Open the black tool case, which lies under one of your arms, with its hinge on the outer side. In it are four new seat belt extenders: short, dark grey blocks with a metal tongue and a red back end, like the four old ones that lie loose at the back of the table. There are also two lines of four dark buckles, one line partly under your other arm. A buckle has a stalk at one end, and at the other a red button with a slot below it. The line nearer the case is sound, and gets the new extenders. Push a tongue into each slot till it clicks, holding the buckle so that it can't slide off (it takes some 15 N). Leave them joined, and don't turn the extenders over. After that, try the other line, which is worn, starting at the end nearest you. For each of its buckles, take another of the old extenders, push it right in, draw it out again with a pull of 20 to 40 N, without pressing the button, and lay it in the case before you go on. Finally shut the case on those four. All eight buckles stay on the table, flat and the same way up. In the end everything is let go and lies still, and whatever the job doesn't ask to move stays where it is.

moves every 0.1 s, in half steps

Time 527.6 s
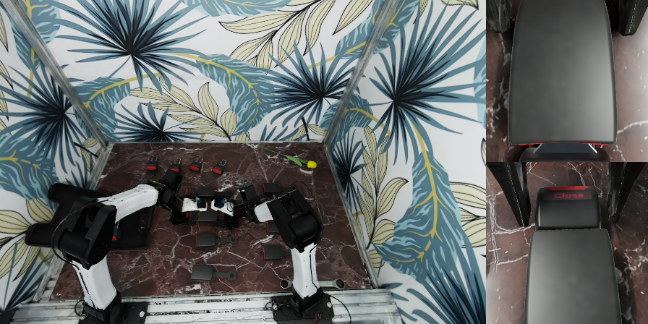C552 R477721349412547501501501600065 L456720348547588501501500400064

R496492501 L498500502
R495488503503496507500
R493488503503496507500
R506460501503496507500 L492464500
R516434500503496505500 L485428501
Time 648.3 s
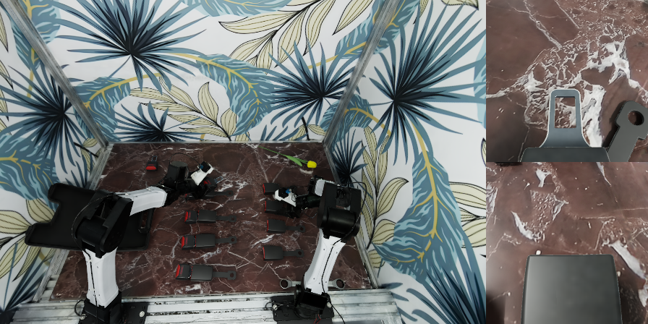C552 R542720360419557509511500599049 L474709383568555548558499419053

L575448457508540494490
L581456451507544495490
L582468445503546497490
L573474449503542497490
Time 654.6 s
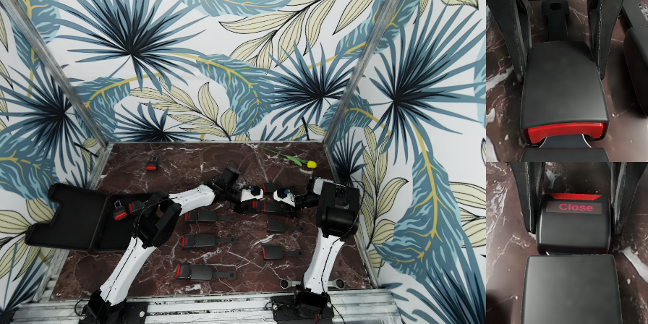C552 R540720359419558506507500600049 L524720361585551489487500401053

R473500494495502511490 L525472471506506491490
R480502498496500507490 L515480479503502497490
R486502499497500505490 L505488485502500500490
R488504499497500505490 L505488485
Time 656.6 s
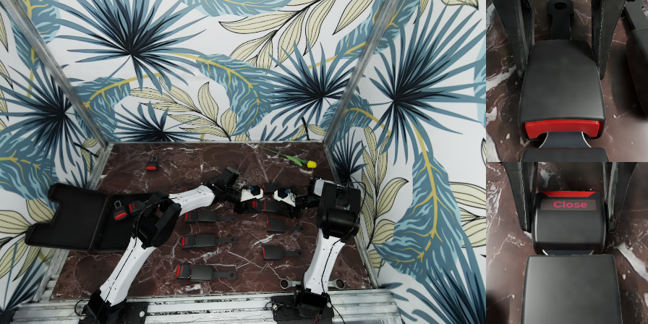C552 R541720360419558508510500599049 L524720361585551490489499401053

R509502504 L484508509498494508490
R508502502 L484508509499494506490
R506502501 L486508507499496506490
R506502501 L486508507497496505490
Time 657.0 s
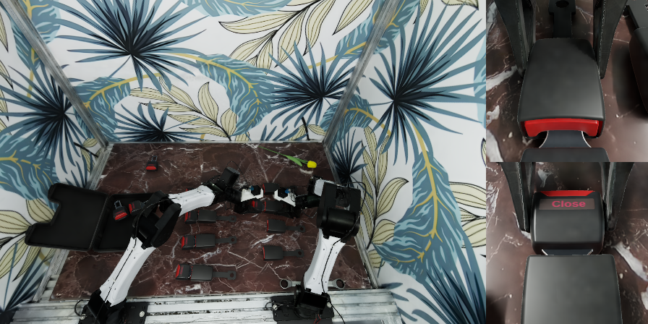C552 R541720360419558509511500599049 L524720361585552491490500401053

R506502501 L486508507497496503490
R506502501 L487508505
R506502501 L487508505
R506502501 L487508505
R506502501 L487508505
R506502501 L487508505
R504502501 L487508505
R506502501 L487508505
R531506501502502492490 L468516515494490509490
R553512502501502486490 L449524527491482514490
R565516504502504482490 L433534534487478520490
R574520506501506476490 L415544542484476525490
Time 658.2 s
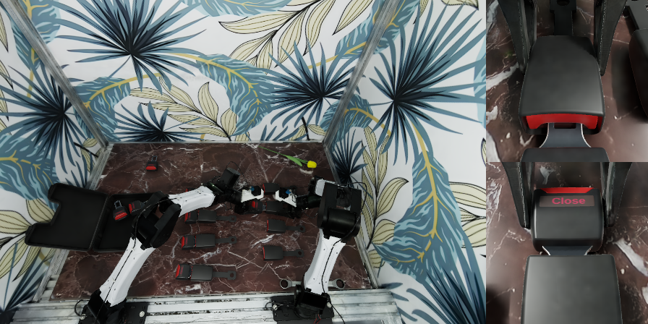C552 R542720360419558508510500599049 L524720360585553492491500400053

R575520511501508476490 L409548547484474525490
R577522511502508474490 L405550548484474527490
R575520511502516474490 L403552548486466528490
R576520509504524474490 L403554548486458528490
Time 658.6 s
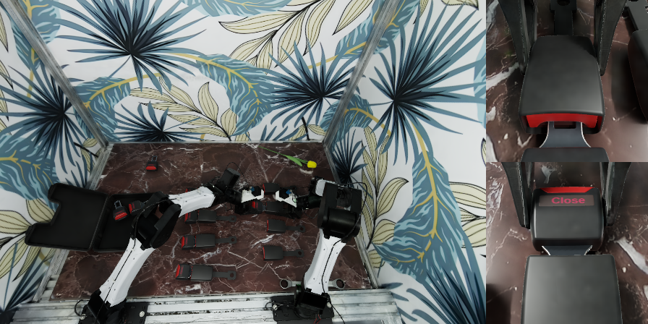C552 R543720359419558509511500599049 L523720360584553493493499400053

R575522511502508474490 L405550550484474527490
R565524513499486475490 L421544552485496523490
R503522503497486487490 L467548517490496516490
R462524479495500497490 L503552476496490509490
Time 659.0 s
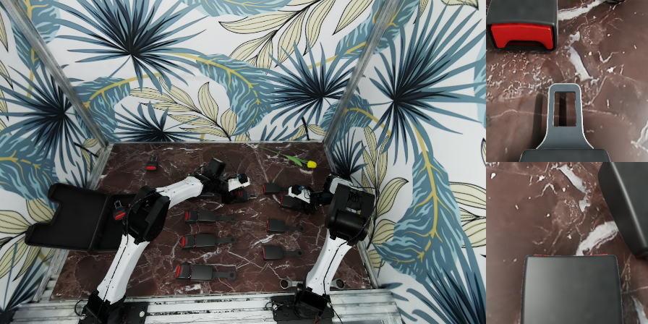C552 R559720365429567521520491598049 L508720373579561503508495400053

R445504463489494512490 L518528455500498500490
R441480470485480519490 L520506455497510497490
R438476486486476524490 L524484458494522492490
R426474483490478528490 L526462459497530487490
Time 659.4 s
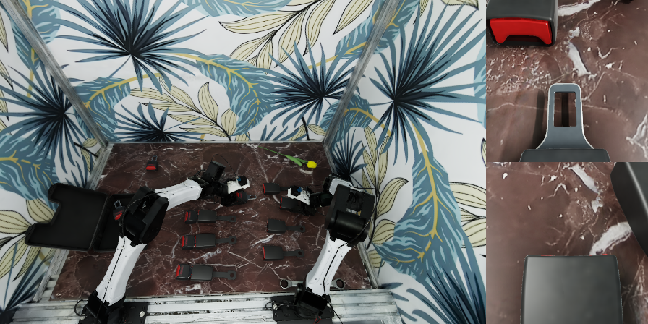C552 R558720363429568517517493598049 L507720372578562506510497401053

R423476477490484528490 L528464459497530487490
R423476479491486529490 L534448458500530482490
R426476483491490529490 L537436463505528479490
R426476483491492529490 L538426466507526477490
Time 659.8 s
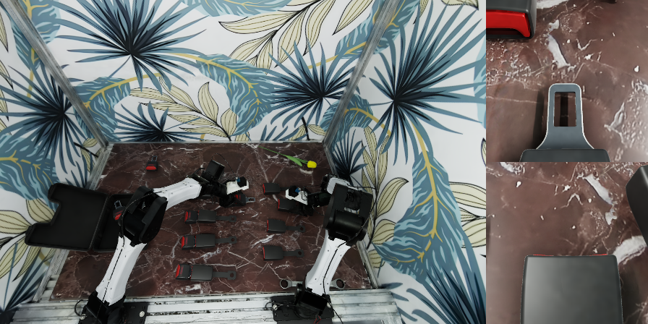C552 R556720362428568514514494599049 L506720369577563500505493400053

R426476483491492531490 L542418468510524476490
R428476484491494531490 L545416475512524474490
R427474486493494531490 L548418478515524471490
R423474485493494531490 L550418478517524469490
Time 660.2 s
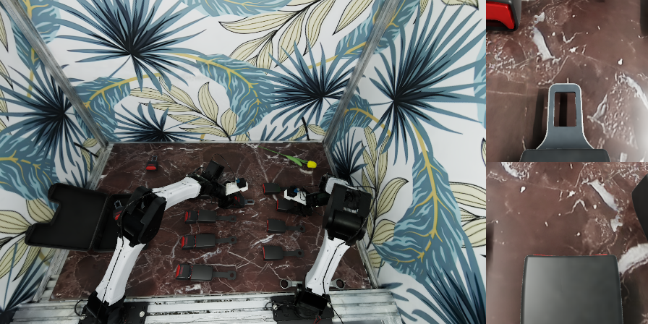C552 R554720362427568513513495599049 L505720366576565496503490401053

R419474486493494531490 L550418478518524467490
R421474486493494531490 L552418479520522468490
R429474488493496529490 L552418479520522466490
R437474490494496527490 L554418477522524464490
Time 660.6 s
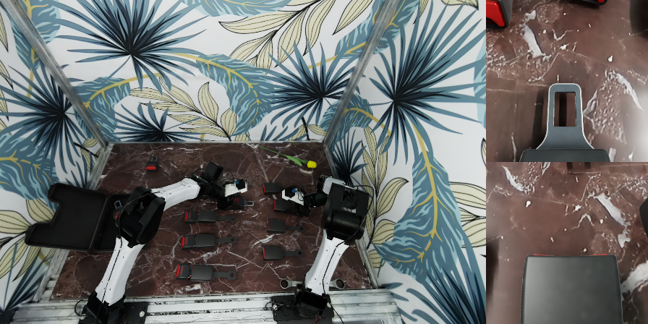C552 R551720361426566512512496599049 L504720364577564495502490401053

R441474491496496526490 L553418481522522466490
R441474489496496526490 L554418488520522466490
R441474489496496526490 L554416489520522468490
R449474491497496524490 L555418492520522468490
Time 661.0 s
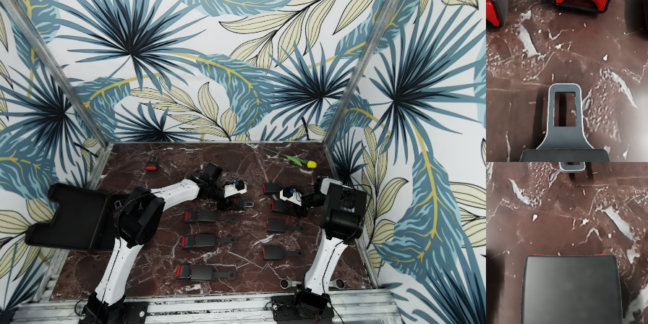C552 R548720360424564509510498599049 L504720364577563495502490401053

R464474496498498520490 L555416492520522468490
R477474501498502518490 L555416492520522468490
R485478503500504516490 L553418493522520468490
R491482504501504513490 L548424496519516471490
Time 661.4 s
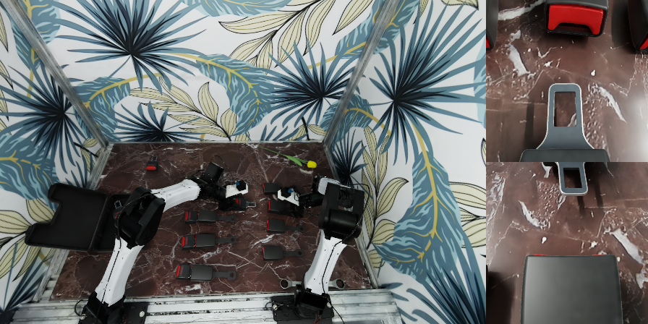C552 R545718360420560508510500600049 L507716362580559493497493400053

R495486505502502509490 L536436502515512477490
R497492503 L521458507512506484490
R500496502 L506484508506502491490
R502498502 L498504502
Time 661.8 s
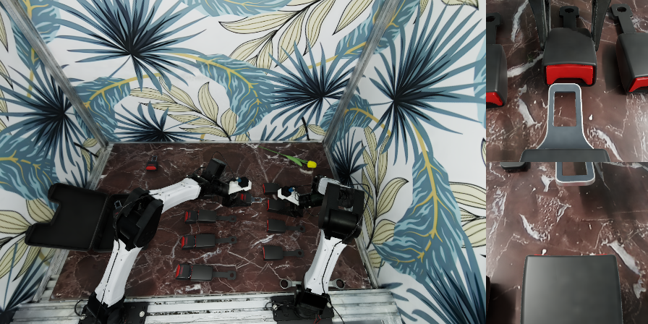C552 R544717360418557509511500599049 L512708363585551493492501400053

L494512501
L492516498
L492516498495498503490
L492516498495498505490
